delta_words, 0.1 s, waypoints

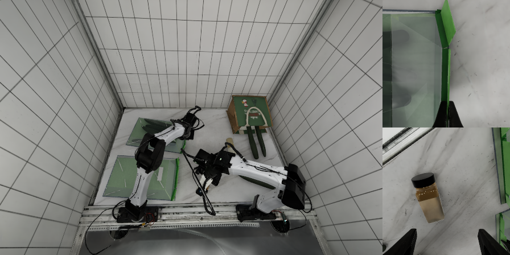R 100 795 292, -16 98 12, -86 -20 48, 75. L -3 864 586, 6 92 39, 99 -1 -12, 2. Camera 909, 3 79 61, 100 -3 0

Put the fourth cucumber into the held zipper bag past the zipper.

R right 10 down 4 near 28 tipaway 3 ccw 9 tipright 14 open 1 L left 8 down 12 away 1 tipnear 1 cw 1 tipleft 1 close 2
